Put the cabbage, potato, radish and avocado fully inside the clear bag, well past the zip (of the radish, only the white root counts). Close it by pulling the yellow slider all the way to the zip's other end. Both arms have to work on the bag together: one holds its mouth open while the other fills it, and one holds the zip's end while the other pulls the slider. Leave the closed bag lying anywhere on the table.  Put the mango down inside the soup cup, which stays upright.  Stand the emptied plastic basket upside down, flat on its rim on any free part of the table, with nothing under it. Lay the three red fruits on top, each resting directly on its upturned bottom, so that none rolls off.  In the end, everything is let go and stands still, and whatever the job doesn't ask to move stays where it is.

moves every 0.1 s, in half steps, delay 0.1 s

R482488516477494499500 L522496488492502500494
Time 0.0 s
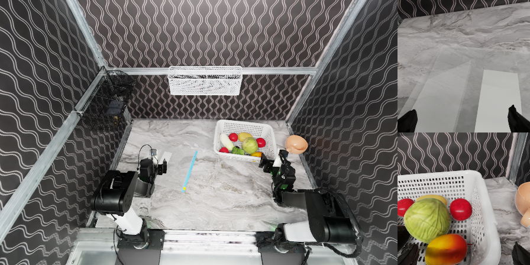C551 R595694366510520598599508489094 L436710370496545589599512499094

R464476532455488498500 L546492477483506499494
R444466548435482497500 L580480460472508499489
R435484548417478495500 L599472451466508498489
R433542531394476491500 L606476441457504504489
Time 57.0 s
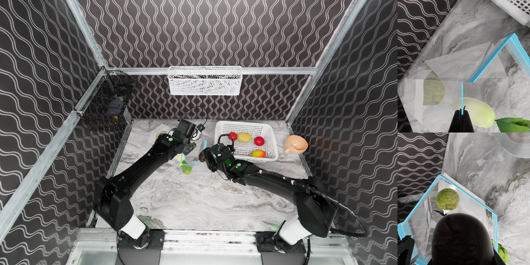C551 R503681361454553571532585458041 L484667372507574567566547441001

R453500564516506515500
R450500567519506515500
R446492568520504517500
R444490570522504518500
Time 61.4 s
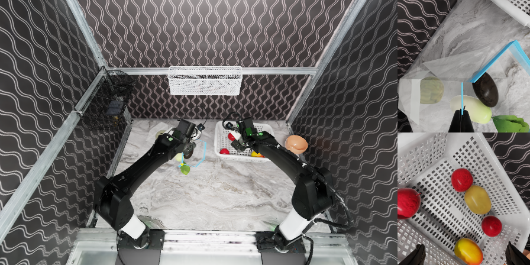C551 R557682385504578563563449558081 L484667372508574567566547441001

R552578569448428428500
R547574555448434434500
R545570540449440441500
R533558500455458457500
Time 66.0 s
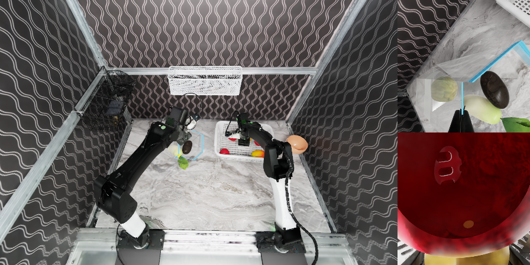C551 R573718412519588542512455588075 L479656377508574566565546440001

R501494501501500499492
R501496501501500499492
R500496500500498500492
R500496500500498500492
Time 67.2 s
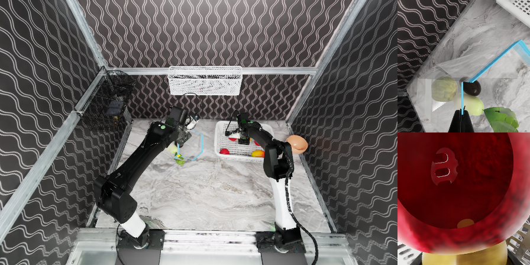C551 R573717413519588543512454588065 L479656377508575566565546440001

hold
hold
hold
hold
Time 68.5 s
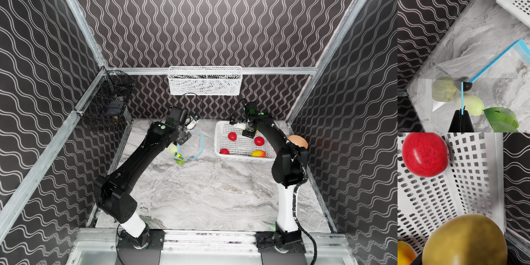C551 R571689404512587549539451578065 L479656377508575566565546440001

R404478442515566570500
R406462456519568575500
R410444463522572578500
R408438464519572580500
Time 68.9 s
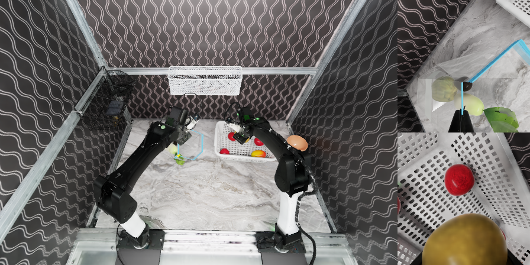C551 R557689394501587549573466559065 L479656377508575566565546440001

R407440463514570581500
R406446461510568583500
R406450459506566584500
R407450457503564587500
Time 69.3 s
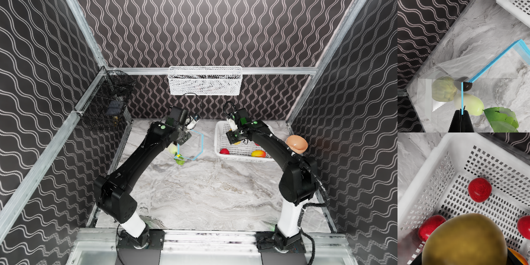C551 R544683386488583554595493531065 L479656377508575566565546440001

R406446459503564587500
R407444460500562586500
R406442461499562588500
R406442461491560589500
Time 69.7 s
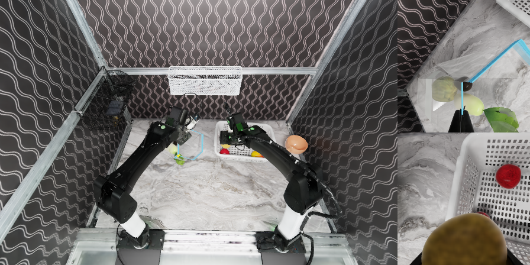C551 R530677379475578557596529502065 L479656377508575566565546440001

R407442460489558589500
R407440460484556590500
R407442457479554590500
R407440457476552589500
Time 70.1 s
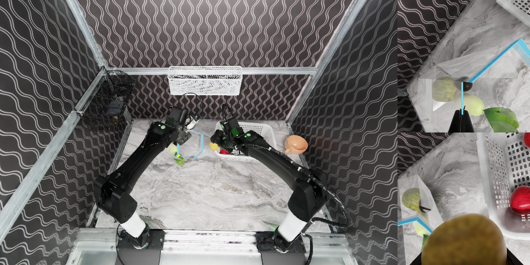C551 R517672371463572559575560474065 L479656377508575566565546440001

R407440457473548589500
R408450464473544586500
R407458471473542584500
R417480497483532564500
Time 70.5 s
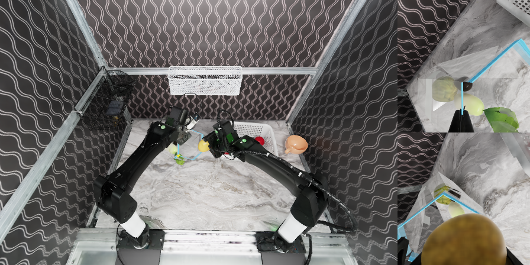C551 R505667366453566558546575452065 L479656377508574566565546440001

R425498519491522549500
R436520539499514531500
R438542548501508518500
R437546549504504513500
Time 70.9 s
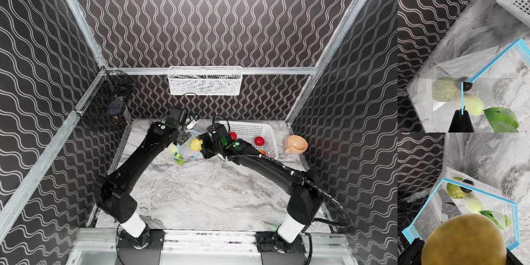C551 R496672368448562558525576440065 L479656377508574566565546440001

R437536552508500515500
R435522554512500516500
R437518552513500515500
R441512548512500513500
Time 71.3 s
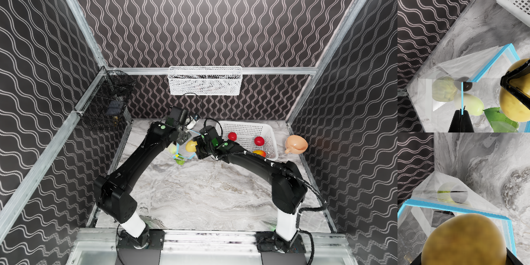C551 R489682375448563558524576439065 L479656377508574566565546440001

R444508543512500513500
R459498529511500512500
R471490521511500509500 L500504497
R480486513510500508518 L500504497
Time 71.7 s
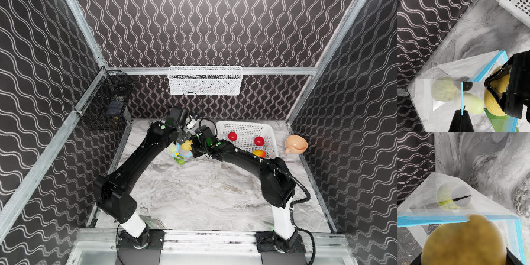C551 R485685378446561558523577440065 L479656378508574567566547441001

R481486512510500508518 L500504497
R484488512510500508512 L502504496
R484488512510500508500 L502504496
R485490511508500506500 L502504496
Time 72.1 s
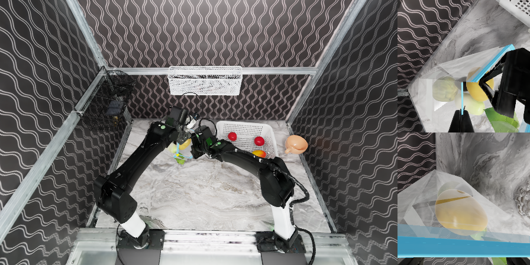C551 R484685379446560559522577441082 L479656378508574567566547441001

R488488508508500506500 L500504494
R491490505506500503500 L499504496
R496492504 L499504496
R516478485 L499504496
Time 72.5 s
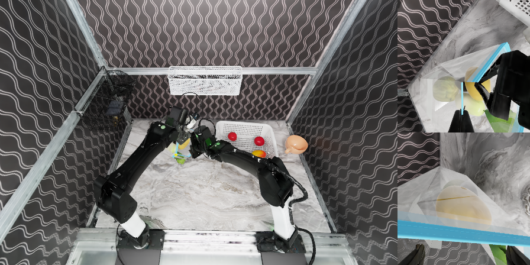C551 R482684380444557560520579443082 L479656378508573567566547441001

R536464468 L499504496
R557442443 L499504496
R576416426
R588402404503498500495 L500498503
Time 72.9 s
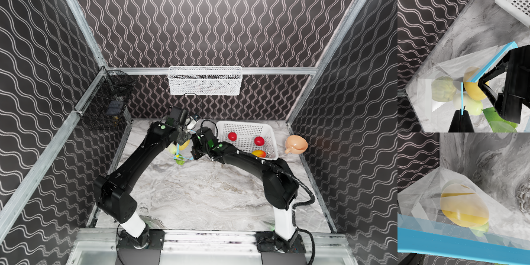C551 R487679375444556561520580444082 L479657377509575565565545439001

R598412384499494496495 L500496506
R592452357494478487492 L500494506
R579482337493464477492 L498496504
R504502359493446471492 L500496506
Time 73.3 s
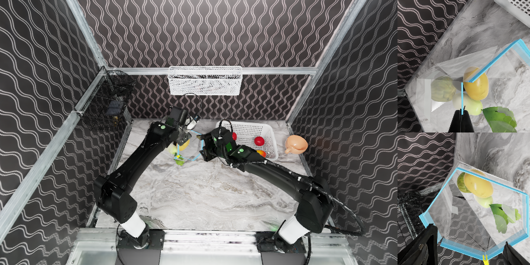C551 R499662361441551562518584449074 L479657377509575565565545439001

R437510387494434467492 L500496506
R402518437494440470492 L498496504
R404524468494450473492 L498496504
R451530479493468477492 L498496504
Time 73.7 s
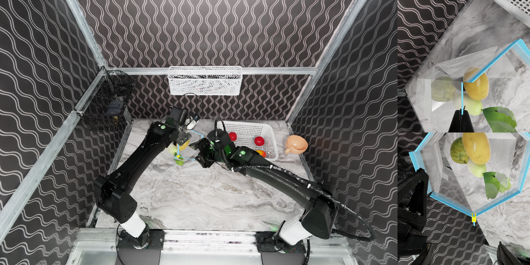C551 R488658349431555547538583458062 L479657377508575565565546439001

R490528477491480481492 L498496504
R511524471489488485492 L500498503
R513516472492490488492
R511512476492492491492
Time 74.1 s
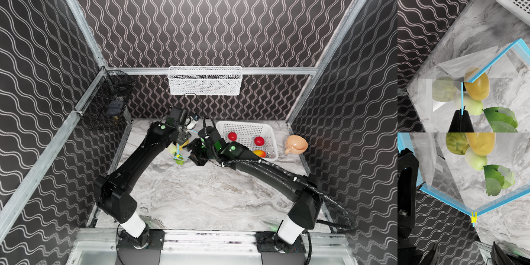C551 R483660349431559541545580461051 L479656377508575566565546440001

R511512476493492493492
R511510479493494493492
R508506485496496496492
R506502489497498497492
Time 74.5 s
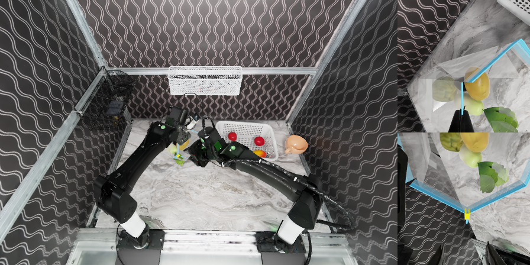C551 R484662347432563538549577460038 L479656377508574566565547440001

R503496494500498500492
R502492496500500500495
R501490499
R500490500
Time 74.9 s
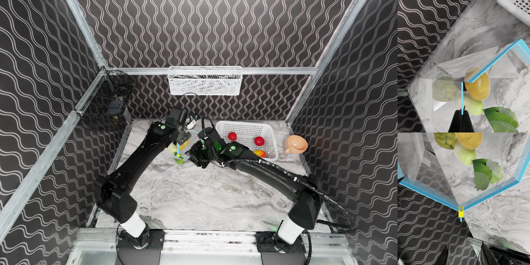C551 R484663346432564536551576460031 L479656378508574566565547440001

R501490501
R501492501
R501492501
R500496503
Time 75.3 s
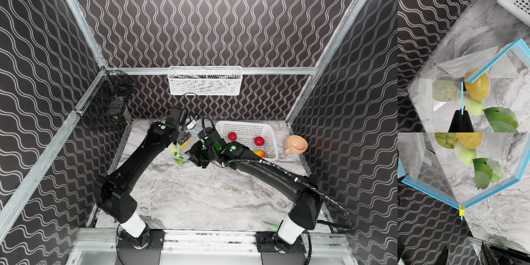C551 R484662345432564536550577460031 L479656378508574567565547440001

hold
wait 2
R477518510500500503500
R455534519498498504500
R436550528497498506500
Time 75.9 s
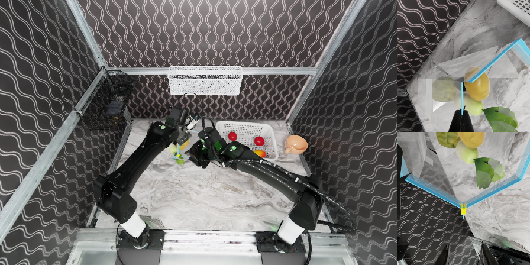C551 R484662345431563537550577461031 L479656378508574566565546440001

R423568537497500506500
R432570535
R441558530
R459532524
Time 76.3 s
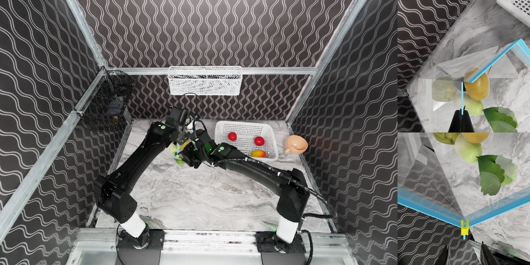C551 R475670349431563535550577460031 L479656378508574566565546440001

R474516519
R484512515
R488514511
R490518509
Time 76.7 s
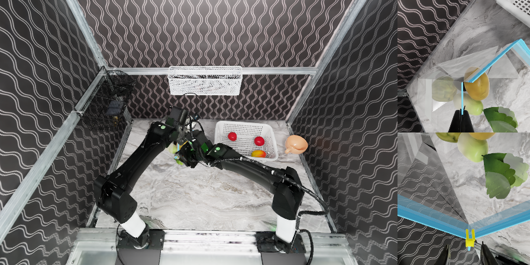C551 R472670350430561536548578461031 L479656378508574566565546440001

R490520509
R491520508
R494518505
R497508503
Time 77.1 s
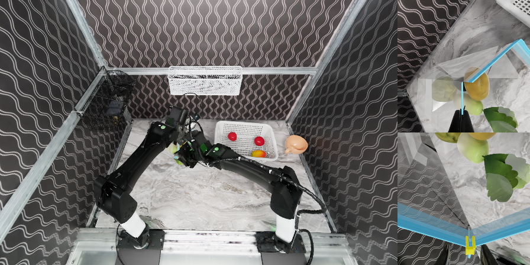C551 R471673351430562535548578460031 L479656378508574566565546440001

hold
R500498500500500500469
R501498501500500500469
R501498501500500500488
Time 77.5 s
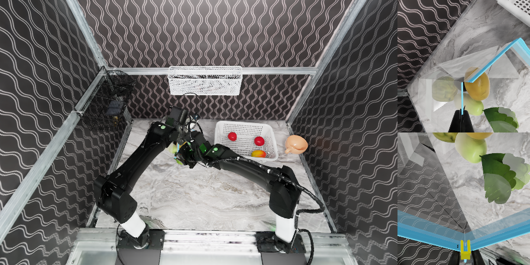C551 R470673351430562535548578460007 L479656378508574567565547441001

R503498503500500500494
R503498503500500500494
R501498501500500500494
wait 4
L500500497499500501521
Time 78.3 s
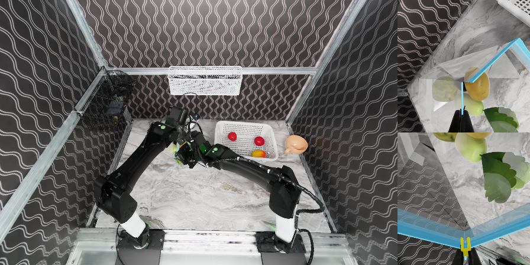C551 R470673351430562535548578460007 L479656378508574567565547441001

L500500497499500501521
L499500499500500500516
hold
R501504499 L501496501
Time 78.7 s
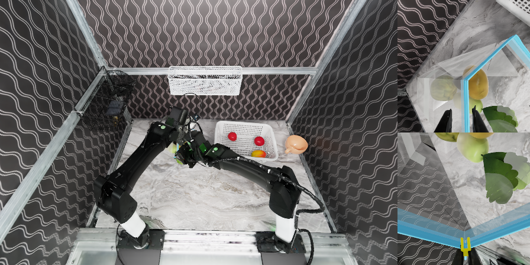C551 R470673351429561535548578460007 L479657377508575566565546440022

R501504499 L501496501
R501504499 L498476483
R501504499 L495456464
R501504499 L476454438513508491512
R501504499 L461456422525516483512
R501504499 L443488411542530472507
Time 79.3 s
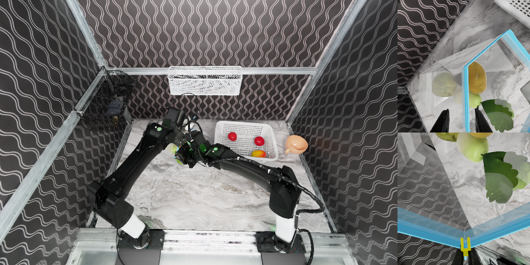C551 R470672351429561535548578460007 L476653371510574567565546440030

R503504500 L438506426556540463500
L453528445568550465500
L479522459582558469500
L510518467593566480500
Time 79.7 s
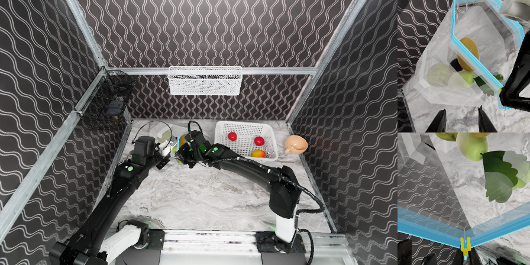C551 R470673351429561535548578460007 L461663353529557577566546441033

L524512467601566492500
L533502468603564504500
L530496465604558508500
L527464476586544508500
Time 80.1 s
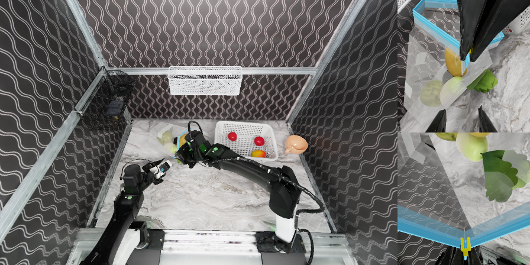C551 R470673351429561535548578460007 L459679345554523581555563445033

L523440484566530507500
L519436491549520507500
L513444494535512506500
L507468496522508504500
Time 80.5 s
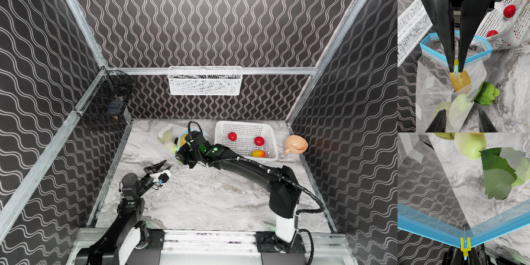C551 R470673351429562535548578459007 L462675343562506578549575455033

L503484497513504502500
L501490499508502503500
hold
L499504501
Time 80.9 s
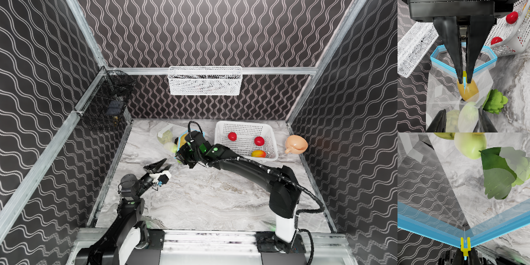C551 R470673351429562535548578459007 L462673343564502577547578458033

L499504501
L499506501
L499506501
L499504501
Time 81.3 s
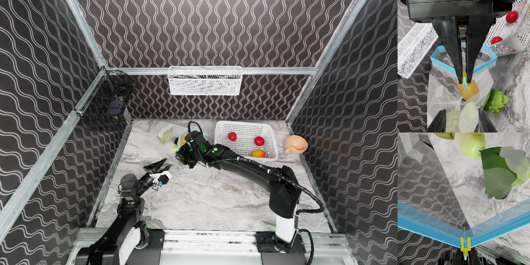C551 R470673351429562535548578460007 L462673343564503577547578459033

hold
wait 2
L509506516499500499495
L518508529499500499495
L526506538
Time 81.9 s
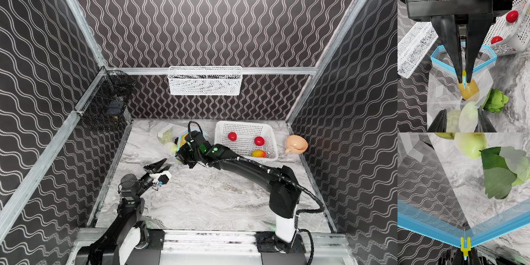C551 R470673351429562535548578460007 L463675344564504577546578457029

L529494544
L526468544516496499500
L523452546518496499500
L514456533517496498500
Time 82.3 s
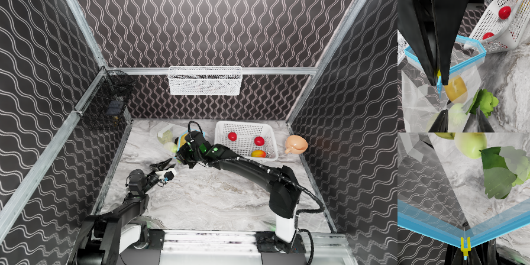C551 R470673351429562535548578460007 L467680349565509575545575452029

L506462522514496498500
L504468513511496498500
L505472509510498499500
L505474509507500499500
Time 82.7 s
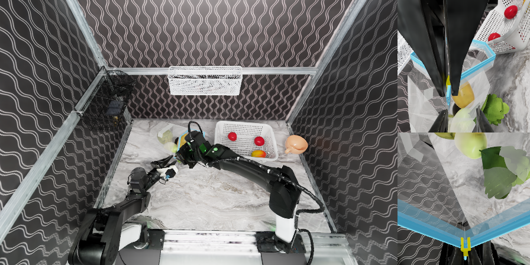C551 R470673351429562535548578460007 L468678351564506577546577456029

L505474509507500499500
L504476507507500499500
L504484504
L501492501
